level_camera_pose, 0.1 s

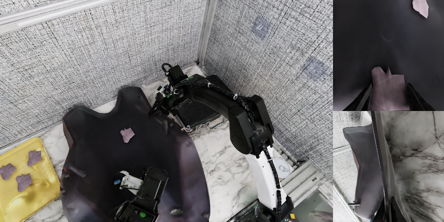R -67 642 384, -78 57 -25, 61 79 -9, 8. L -68 685 148, -8 77 63, 32 -58 75, 51. Camera 752, -1 85 53, 100 1 0
R483660346422557475561579491008 L483671287492577563532442575051

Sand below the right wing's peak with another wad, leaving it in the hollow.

R483660346422557475561579491001 L481672285490581558536448578011
